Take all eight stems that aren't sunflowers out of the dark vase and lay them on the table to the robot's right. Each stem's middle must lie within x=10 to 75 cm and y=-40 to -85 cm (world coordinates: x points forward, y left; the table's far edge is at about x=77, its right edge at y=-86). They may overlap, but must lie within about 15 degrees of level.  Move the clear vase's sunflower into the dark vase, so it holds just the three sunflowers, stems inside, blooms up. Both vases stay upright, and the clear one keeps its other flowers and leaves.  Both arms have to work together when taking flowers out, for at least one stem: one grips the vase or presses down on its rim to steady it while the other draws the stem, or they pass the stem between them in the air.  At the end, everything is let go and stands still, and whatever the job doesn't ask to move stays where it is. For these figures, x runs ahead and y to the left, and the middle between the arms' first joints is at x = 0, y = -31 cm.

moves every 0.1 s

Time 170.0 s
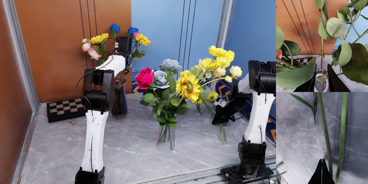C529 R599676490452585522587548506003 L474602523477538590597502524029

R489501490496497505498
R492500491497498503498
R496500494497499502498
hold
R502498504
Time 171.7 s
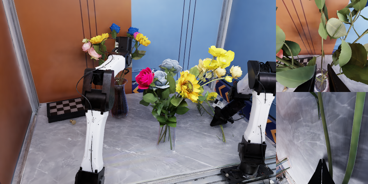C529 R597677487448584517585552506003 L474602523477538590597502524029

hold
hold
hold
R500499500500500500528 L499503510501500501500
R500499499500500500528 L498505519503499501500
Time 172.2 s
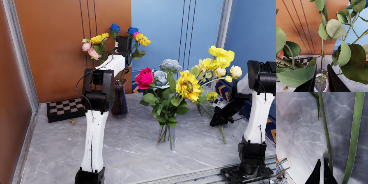C529 R597676488448583518585552507019 L474600523477537590597501524029

R505485498500500500520 L497509526503499501500
R510476494 L495523530
R510472493 L494534527498499502500
R510470492 L493535523497499503500
R507475488497500500500 L495529521498500502500
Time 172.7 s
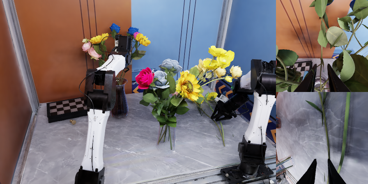C529 R600668489449583521586551509029 L473601529476534591597500525029

R506479486495500501500 L496523520
R505482486496500501500 L496522519
R504484487496500501500 L496523517
R502488488497499501500 L496524515
R501492490497499501500 L496525516
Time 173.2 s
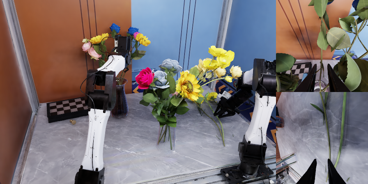C529 R602663488449584520586551508029 L473601532476533592597499525029

R500495492 L496526517499500503500
R500496493 L495527518
R500496494 L495528519
R500496495 L495528518
R500496495 L495525516
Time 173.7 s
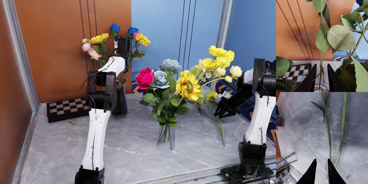C529 R602662486448584518586551508029 L472603534476532592597500525029

R500497497 L496523513
R500498499 L497521511
L497521511
L497522511
L497522511
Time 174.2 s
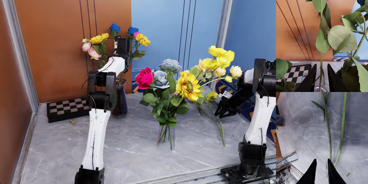C529 R602661486448584518586551507029 L472604536476531592597500525029

L498522509
L499516505
L500505502
hold
hold
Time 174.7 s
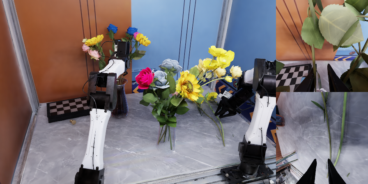C529 R602661486448584518586551507029 L471608538476533591597502525029

hold
hold
R493487500504498501517 L500501499500500500471
R486473501508495502517 L499501499500500500470
R480460501512492502509 L498501499500501500487
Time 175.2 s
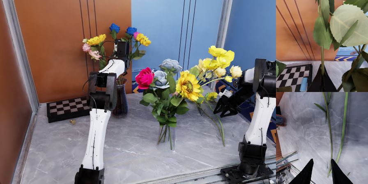C529 R601658486448583521585551510045 L470608538475532591597504526002

R483467501510493502500 L500502498
R480468498510492503500 L500502498
R479470495509492503500 L500502498
R476463495511490503500 L500502498
R481469497509492503500 L500502497
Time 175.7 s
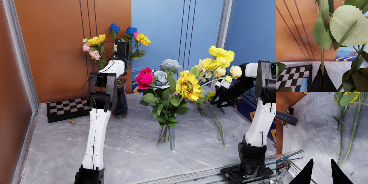C529 R595643487443578528582551526045 L470608538475531592597504525002

R478461497512491503500 L501488497501500499499
R474455494513489504500 L501475498503499500499
R468443492517486505500 L502459497505498501499
R466435492520485505500 L502443497508498502499
R466435490521485505500 L504439495511499502499
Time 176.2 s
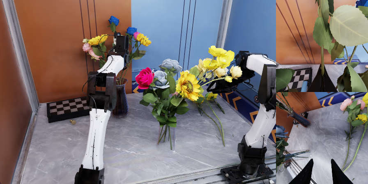C529 R586623486436568536575546547045 L470595537476525594597500525002

R466438488520485505500 L503447493510499504499
R468440486519486506500 L503457489508499504499
R469440486519486506500 L503449484510500505499
R470440485519486506500 L503437478514501504499
R470440485520485505500 L503424471518502503499
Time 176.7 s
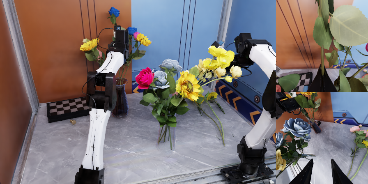C529 R574598482426553540562534571045 L471586536476518595597501524001

R479460489514489504500 L503430473517502502499
R479460488514489504500 L503430471518503501499
R478457487515489504500 L504435470518504501499
R474446485519487505500 L504440467518505501499
R473440484521486505500 L503435463519505501499
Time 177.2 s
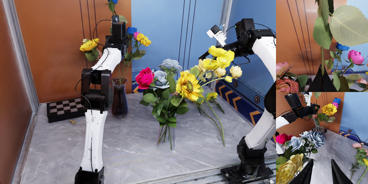C529 R566578476417541539550520584045 L471570527481504598598497519001

R481460489515490504500 L502431459521505501499
R488479496509494502500 L502430456522504501499
R494498503503497501500 L502442464518503501499
R496501504 L501446464517502501499
R496501505 L501449463516502501499
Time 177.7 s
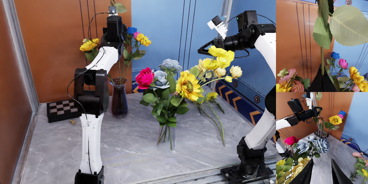C529 R563570473414535537544512589045 L472555515486487598599494513001

R496502505 L501460468513502502499
R496502505 L500455464514501502499
R497502504 L499451460516501501499
R499503503 L499457464514501501499
R500503502 L500453461514500501499
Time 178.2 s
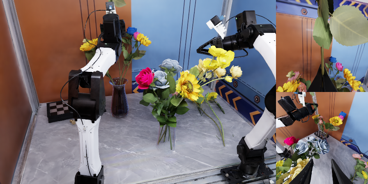C529 R562570474413534537543511590045 L471546505488475596599492510001

R500502501 L501451459514500502499
L501456460513500502499
L510463468509505498499
L522470478505510494499
L536481489502513492499
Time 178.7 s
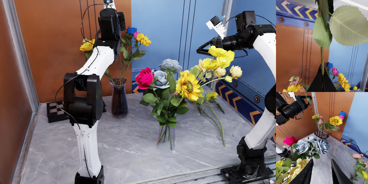C529 R562570475413534537543511590045 L474535496492466594599489504001

L544486496500513492499
L547492502499512493499
L534498506498508495499
L533504510497507496499
L535505510497507496499
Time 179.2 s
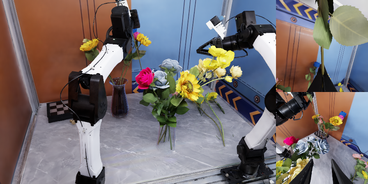C529 R562570475413534537543511590045 L490534497504467594598481489001

L542501509499508495499
L533498504499507496499
L532499504499506495499
L533498504500506495499
L540498506500507494499
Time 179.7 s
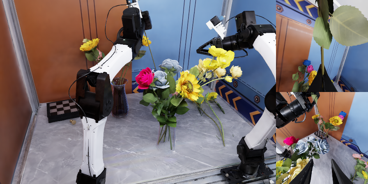C529 R562570475413534537543511590045 L504537500513468594595476479001

L533499504500505496499
L533501504499505496499
L533501502499505495499
L538500502499507494499
L530501501499505495499
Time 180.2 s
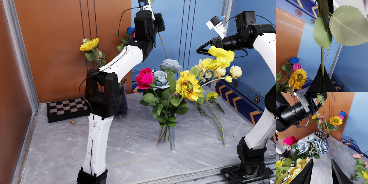C529 R562570475413534537543511590045 L519540502521469593591471469001

L533505499497506496499
L534507497496506497499
L540507494495507497499
L531505495496505498499
L530511491493506500499
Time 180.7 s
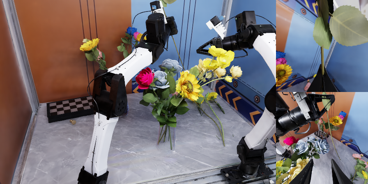C529 R562570475413534537543511590045 L534544500530472591586466461001

L529515488490506501499
L530517485489507501499
L525513486490506501499
L521511484491505502499
L515508484492504502499
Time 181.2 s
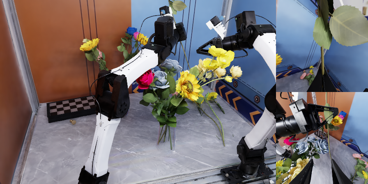C529 R562570474414534537543511590045 L544551497538484591583463459001

L512505484493504502499
L509502484495503502499
L507499483496503501499
L505496483497503501499
L503493483498502500499
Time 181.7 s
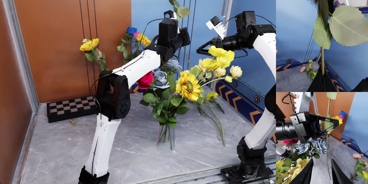C529 R562570474414534537543511590045 L548557495542493590583462458001

L502490483498502500499
L502489483
L501489484499502500499
L499487486
L497486487
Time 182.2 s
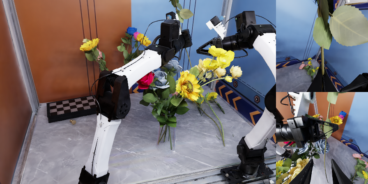C529 R562570474414534537543511590045 L550559493544496590582461458001

L496485488
L496484489
L496484489
L496484489
L496484490
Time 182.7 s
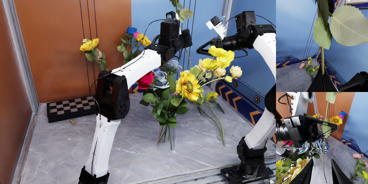C529 R562570474414534537543511590045 L550558491545497589582461457001

L497486493
L497492497
L499497500
hold
hold
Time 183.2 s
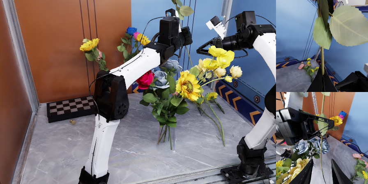C529 R562570474414534537543511590045 L550555489545495589581461457001

hold
hold
L501501502
L501502501
L501502501
